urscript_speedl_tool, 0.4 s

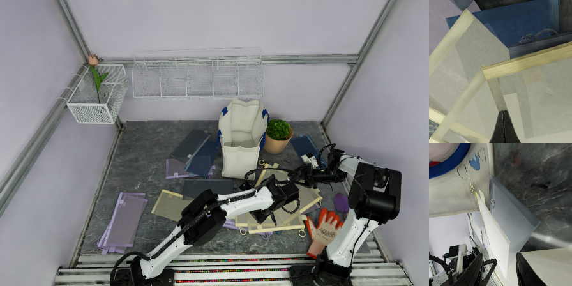R 337 816 474, -81 54 23, 51 84 -16, 39. L 183 861 342, -4 98 21, 74 -11 67, 0. Camera 900, 0 78 63, 100 0 0

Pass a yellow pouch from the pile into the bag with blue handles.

speedl(in_tool([-0.003, -0.027, 0.071, 0.00, -0.01, 0.00]), a=5) # right
rq_move(148) # right
speedl(in_tool([0.001, -0.001, 0.000, 0.00, 0.00, 0.00]), a=5) # left
rq_move(255) # left
